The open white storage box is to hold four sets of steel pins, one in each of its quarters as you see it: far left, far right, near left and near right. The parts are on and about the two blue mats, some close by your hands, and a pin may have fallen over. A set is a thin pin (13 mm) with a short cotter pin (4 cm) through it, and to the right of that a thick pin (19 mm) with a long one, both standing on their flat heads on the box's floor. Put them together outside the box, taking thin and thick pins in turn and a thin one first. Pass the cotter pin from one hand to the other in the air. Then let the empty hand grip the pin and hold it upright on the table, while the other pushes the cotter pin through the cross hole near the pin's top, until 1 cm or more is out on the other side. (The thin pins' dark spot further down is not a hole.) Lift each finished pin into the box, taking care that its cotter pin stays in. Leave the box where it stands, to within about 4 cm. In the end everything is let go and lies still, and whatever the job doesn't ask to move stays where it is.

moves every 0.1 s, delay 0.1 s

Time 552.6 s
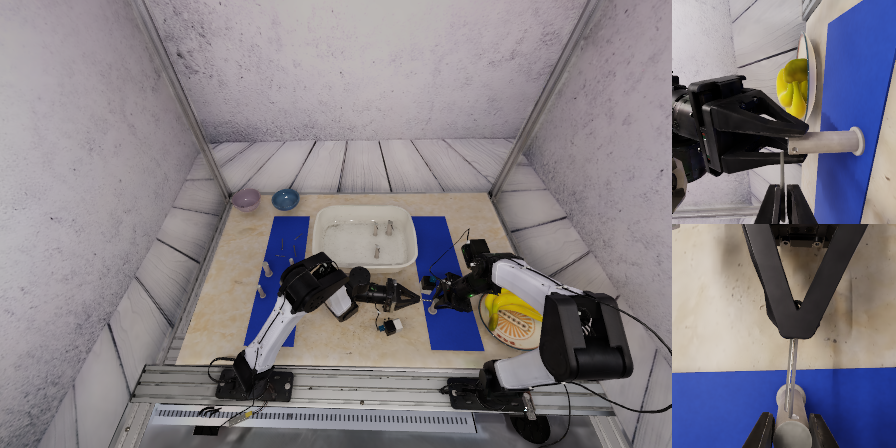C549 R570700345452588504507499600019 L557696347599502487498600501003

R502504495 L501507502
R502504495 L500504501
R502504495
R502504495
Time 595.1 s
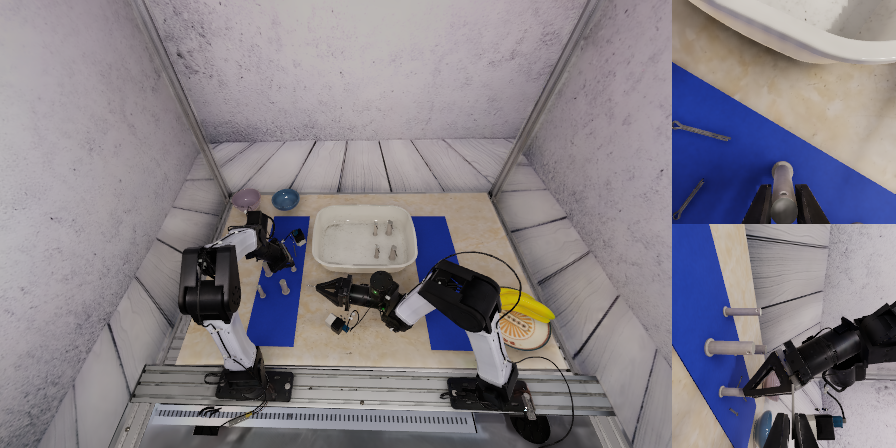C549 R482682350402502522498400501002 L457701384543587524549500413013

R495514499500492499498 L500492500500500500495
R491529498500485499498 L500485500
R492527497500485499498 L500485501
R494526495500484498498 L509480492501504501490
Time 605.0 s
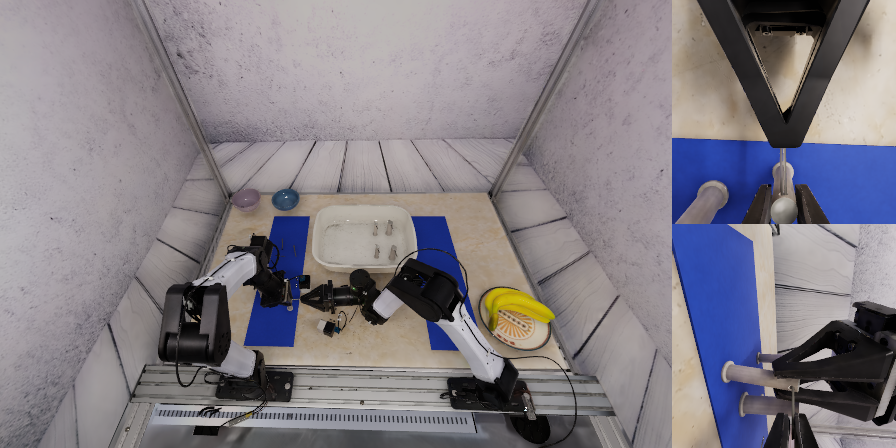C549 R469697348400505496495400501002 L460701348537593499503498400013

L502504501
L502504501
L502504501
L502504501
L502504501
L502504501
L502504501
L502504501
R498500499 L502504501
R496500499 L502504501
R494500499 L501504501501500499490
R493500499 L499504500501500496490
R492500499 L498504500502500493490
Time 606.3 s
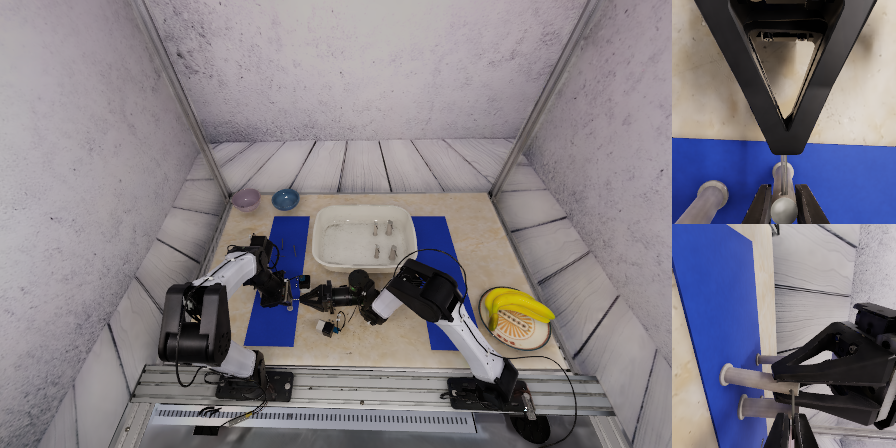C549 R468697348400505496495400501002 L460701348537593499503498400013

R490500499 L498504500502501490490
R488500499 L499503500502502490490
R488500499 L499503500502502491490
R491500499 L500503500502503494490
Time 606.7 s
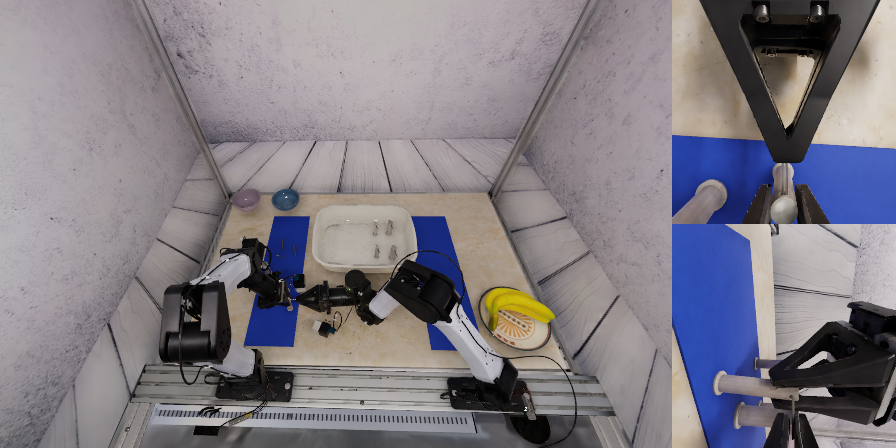C549 R465697348400504496495400501002 L459701348546589500505498400013

R493500499 L501503500502503497490
R493500499 L502503501502502499490
R493500500 L502503501
R492500500 L502503501
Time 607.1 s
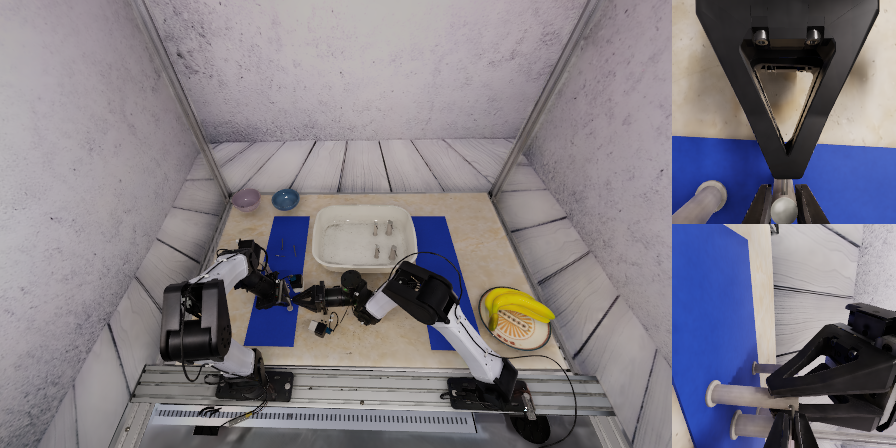C549 R463697347400505496495400501002 L458701348549587501504499400013

R492500499 L502503501
R495500500 L502503501
R497500500 L501503501
L501503501
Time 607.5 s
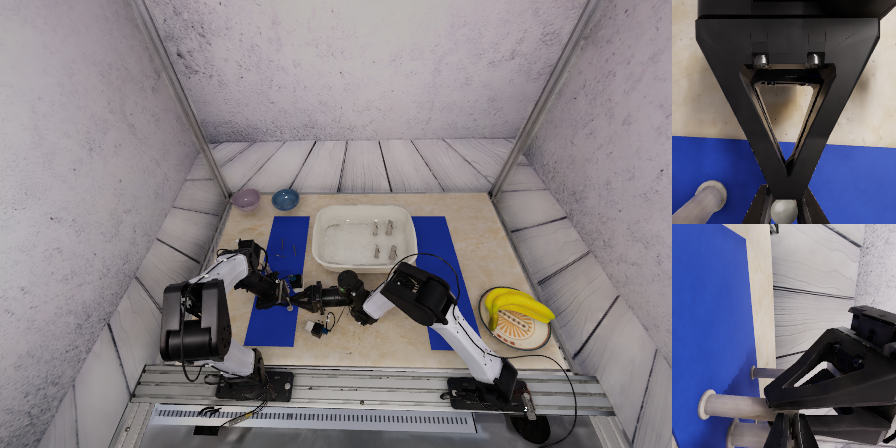C549 R461697347400505496495400501002 L458701348549587501504499400013

L502503501
L502503500
L501503500
L501503500
L501503500
L501503500
L501503500
L501503500
L501503500
L501503500
R500500500500500500516 L501503500
R500500500500500500516 L501503500
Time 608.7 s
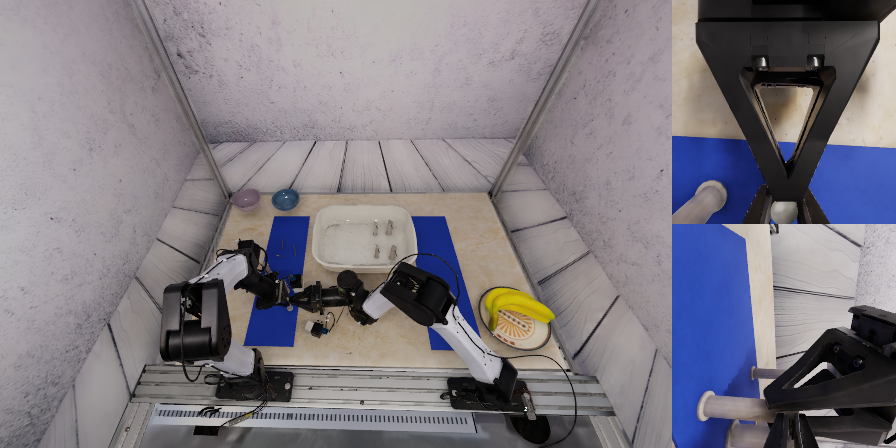C549 R461697347400505496495400501003 L458701348549587501504499400013

R500500500500500500513 L501503500
L501503500
L501503500
L501503500
R502500500500500500506 L501503500
R504500500500500500506 L501503500
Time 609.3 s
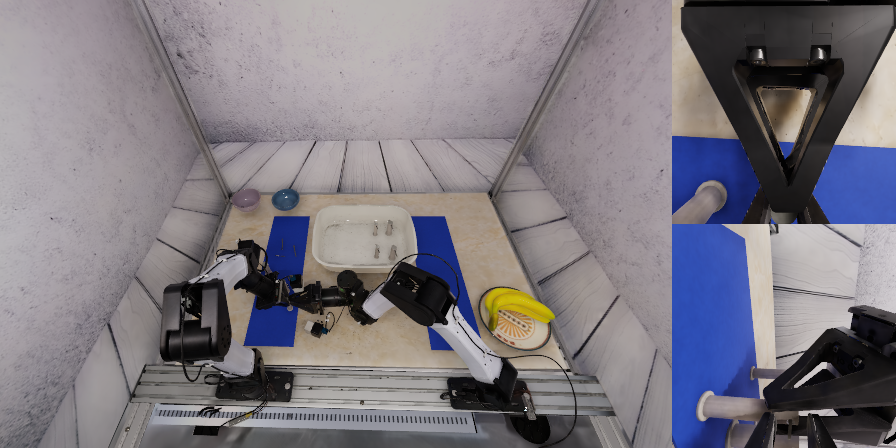C549 R461697347400505496495400501018 L458701348549587501504499400013

R506501500500500500508 L501503500
R508501500500500500505 L501503500
R512501500 L501503500
R515501500 L501503500
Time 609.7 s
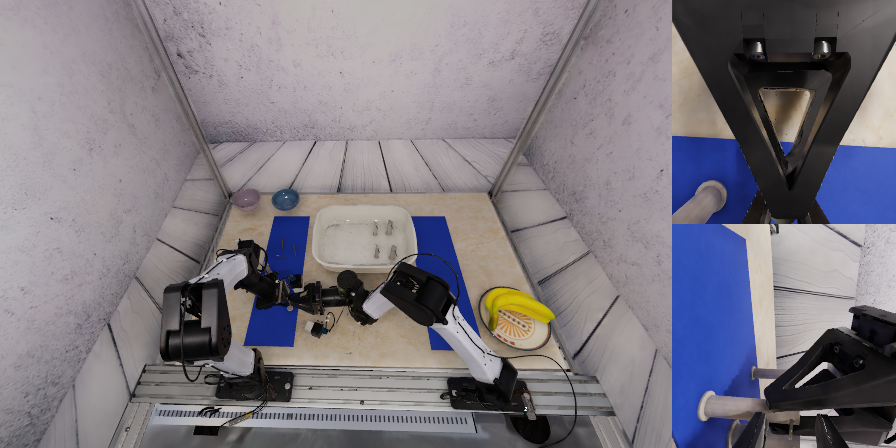C549 R461698347400505496495400501027 L458701348549587501504499400013

R517498499 L501503500
R519494501 L501503500
R524491502502499503500 L501503500
R529488501502498504500 L501503500
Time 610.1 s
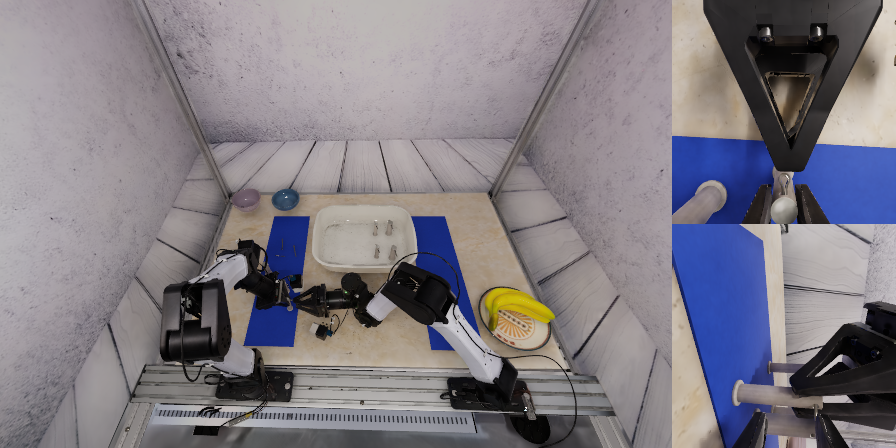C549 R465701347400507497493400503027 L458701348549587501504499400013

R537482499502501503492 L501497500
R543476497501504502492 L500491500
R541473495502505502495 L500488501
R539466495503506504494 L506477504502498495490
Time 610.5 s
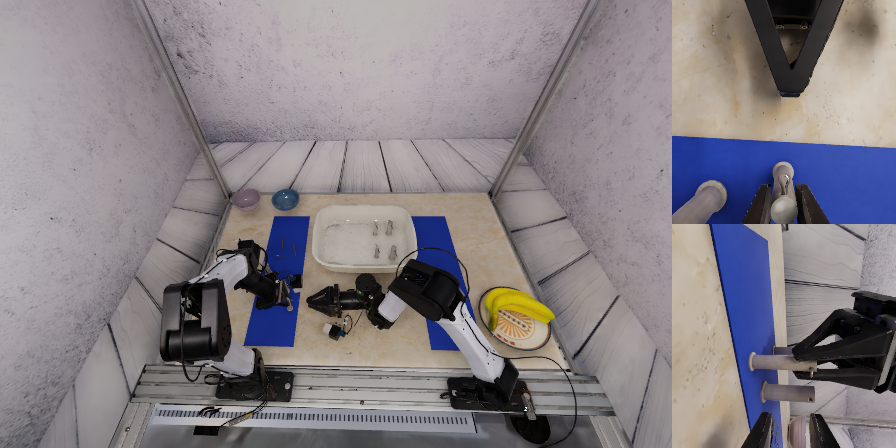C549 R476700347400508500492400504020 L458701348549587501504499400013

R539462497504507505494 L513466506502494490490
R538463499505507505500 L517459508503492488490
R539462500505508505500 L522454512503489486490
R541463500505509505500 L524452514503487485490
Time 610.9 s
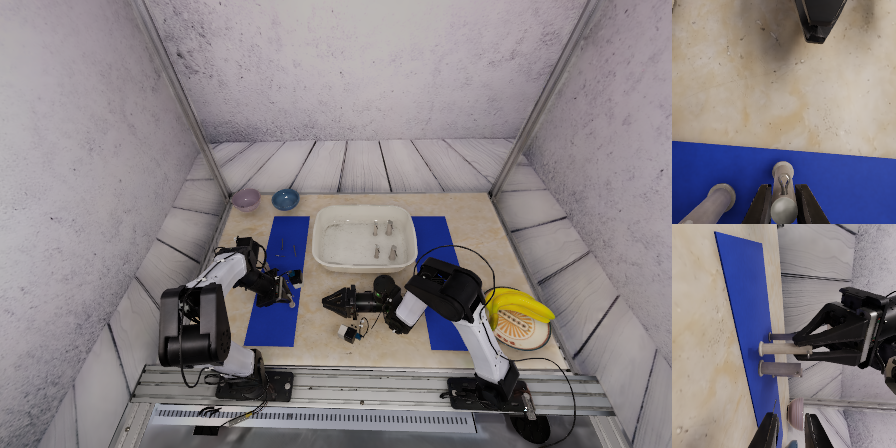C549 R487695344401508506492400505014 L460696349554584504508500400013

R539467499504508504500 L524455514502487485490
R540467499505509505500 L526455518502486485490
R541467499505509504500 L527454524503485486490
R539470497504508504500 L525455527504485487490
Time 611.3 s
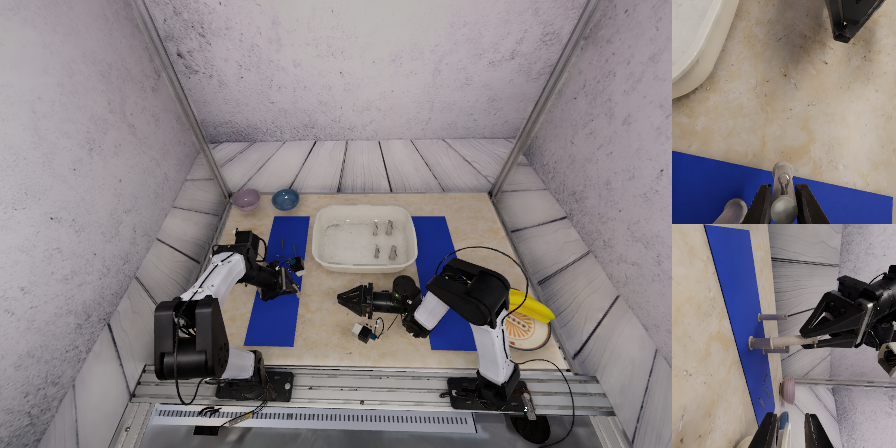C549 R499688344401507514493400505014 L466687352562577512520499402013

R526475499504506504500 L525455533506483489490
R513483500503503503500 L524456537506482490490
R507491500502502502500 L523457538507483491490
R506492499 L521459544507482492490
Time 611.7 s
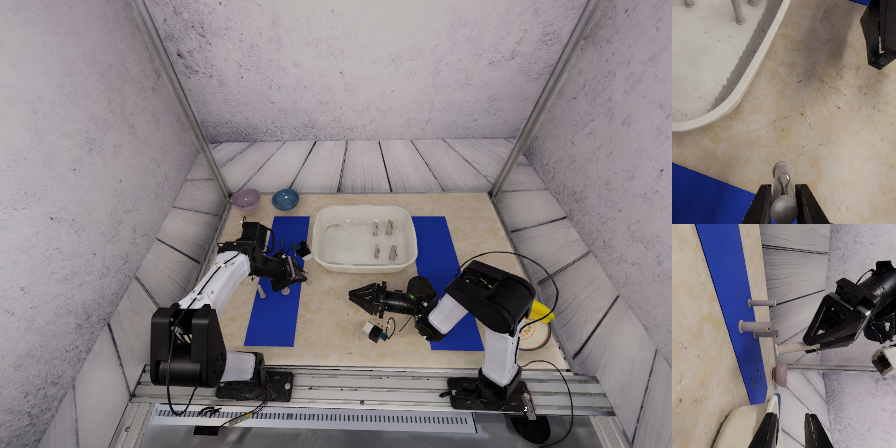C549 R506683344402505520495400503014 L474679359566572520533496406013

R506492499 L520461548508480494490
R506492498 L518464549508480496490
R505492499502501502500 L517469554507480497490
R503492500503500502500 L515472557507479498490
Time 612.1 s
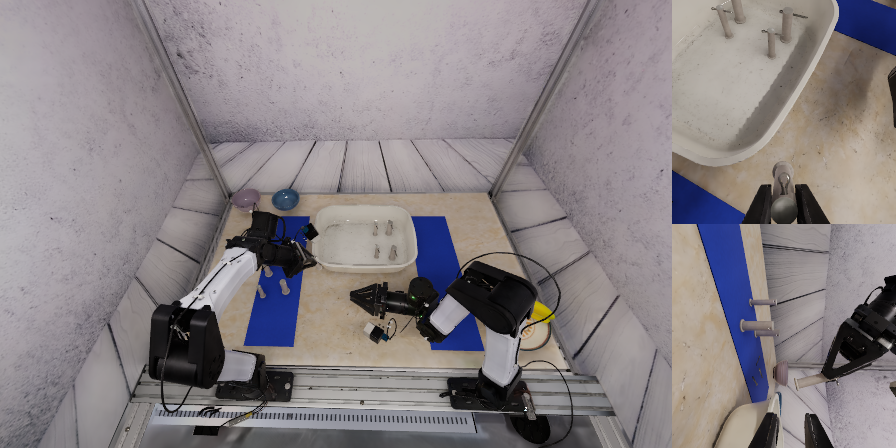C549 R507683343402505520495400503014 L481673368566569531546496411013

R501495501 L514474557507479499490
R500498500 L513475558508479499490
L512476560509478499490
L511477559509479499490
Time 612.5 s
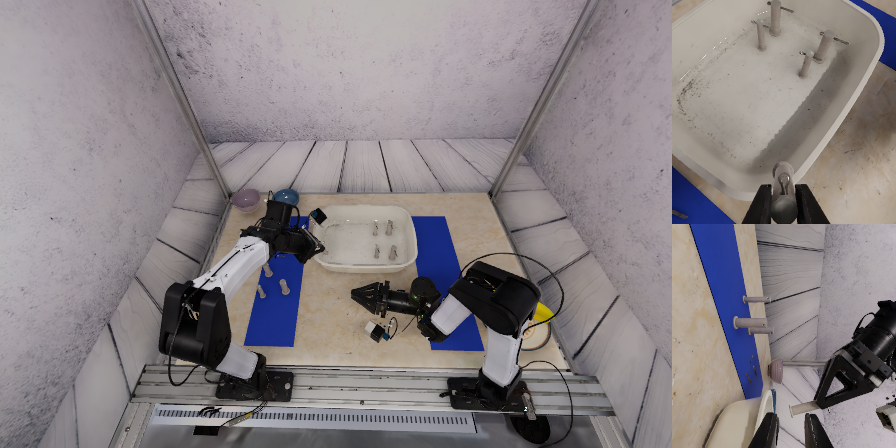C549 R508681344402503521497400502014 L486672381560570540560494420013

L511480559509479499490
L511481560510479499490
L511482559510479500490
L510486558509479500490
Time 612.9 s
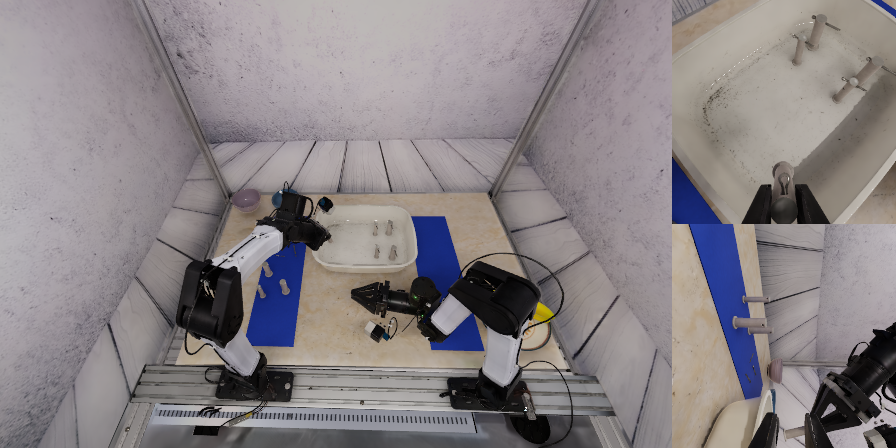C549 R508681344402503521497400502014 L490675394551572548572495431013

L509488558508479501490
L508489555508480501490
L507495553506480502490
L506500549504479503490
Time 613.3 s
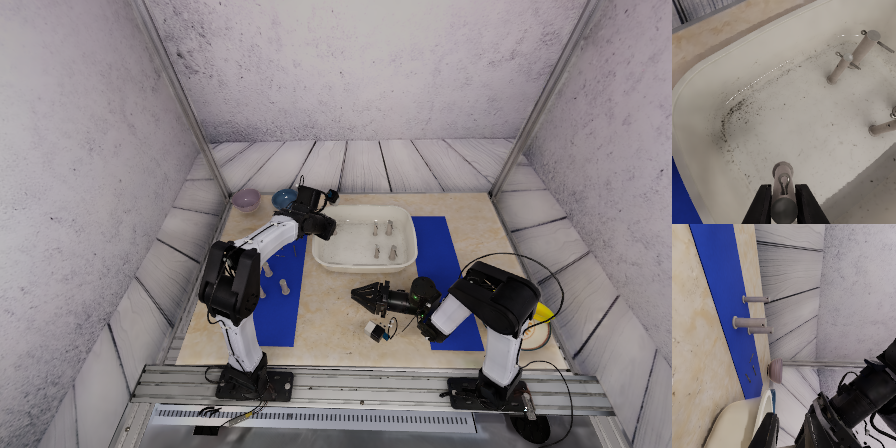C549 R508681344402503521497400501014 L493681407540574554582497443013

L505500544503481503490
L503505536500482504490
L500506529498484504490
L499505525497485504490
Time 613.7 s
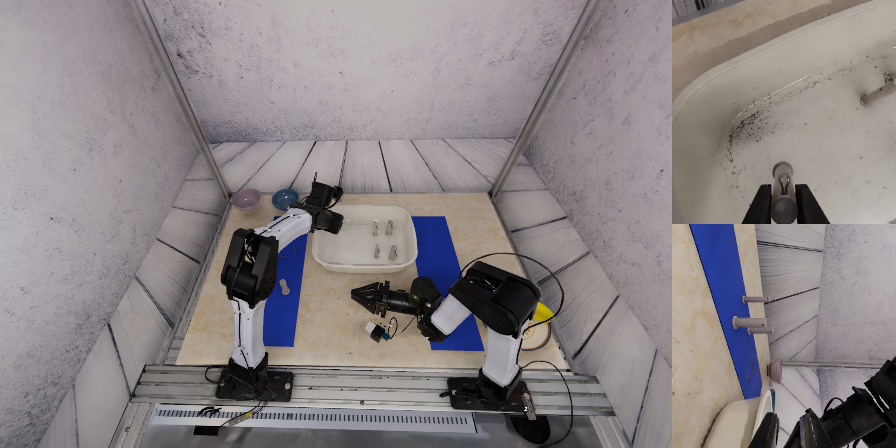C549 R508681344402503521497400501014 L496688417529579555589498455013

L499501519499488504490
L499499514499490504490
L499497511499491504490
L500496512499492503490
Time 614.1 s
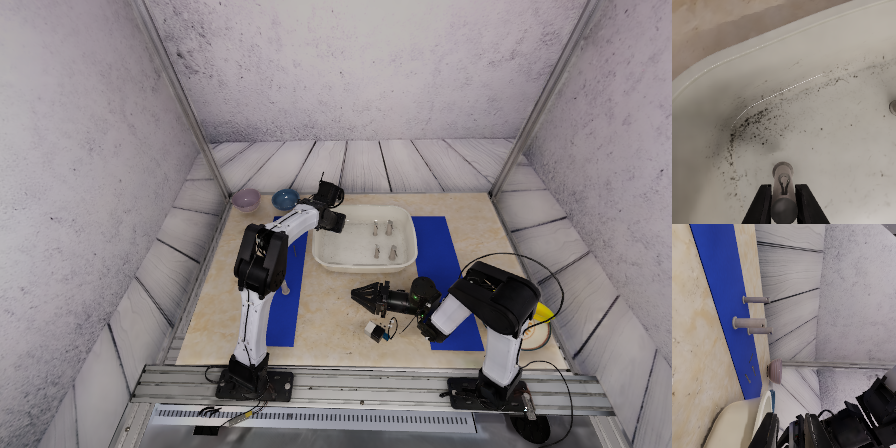C549 R507681344402503521497400501014 L496694420522584550593498463013

L500495511500493503490
L499495510500493503490
L500495510501494503490
L500494511501494503490
